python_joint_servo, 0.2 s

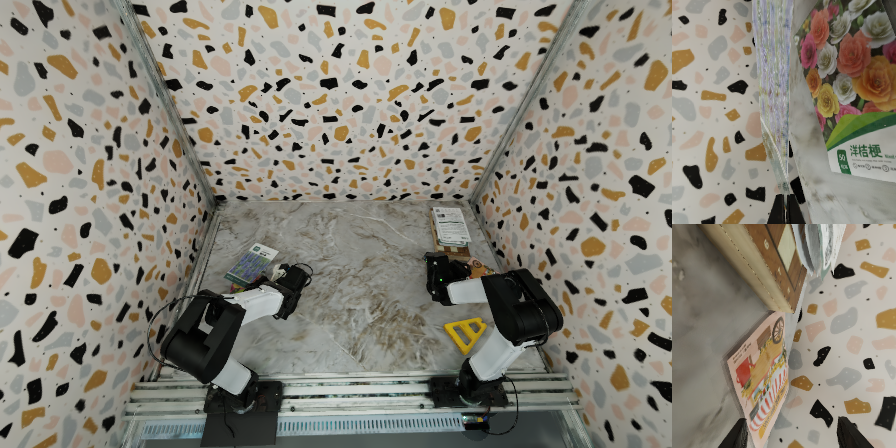R joints 10 98 32 19 56 -50, 347 -384 72, 52 -75 -40, 25 -32 92, 50. L joints -28 88 36 -24 -64 15, 287 325 96, 51 74 -43, -24 -36 -90, 1. Camera -132 77 902, 64 -3 -76, -3 -100 2
right.servo_j([0.181, 1.718, 0.563, 0.339, 0.985, -0.867])
right.gripper.move(0.050)
left.servo_j([-0.482, 1.540, 0.628, -0.415, -1.118, 0.262])
left.gripper.move(0.001)

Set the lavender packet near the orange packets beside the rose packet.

left.servo_j([-0.239, 1.708, 0.731, -0.562, -1.184, 0.047])
left.gripper.move(0.000)
